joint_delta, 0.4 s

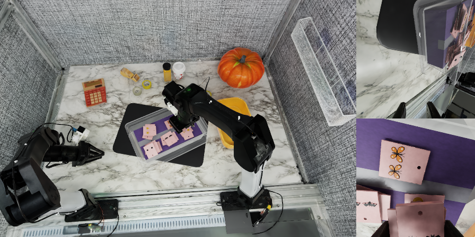R joints 39 108 91 -68 1 4, 295 -73 111, 7 4 -100, 56 -83 1, 55. L joints 26 83 46 -73 47 25, 194 266 101, 12 -76 -64, 12 -63 77, 24. Camera -87 -25 889, 47 -3 -88, -6 -100 0

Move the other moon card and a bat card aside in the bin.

R481442410559493477495 L500500500500500500501
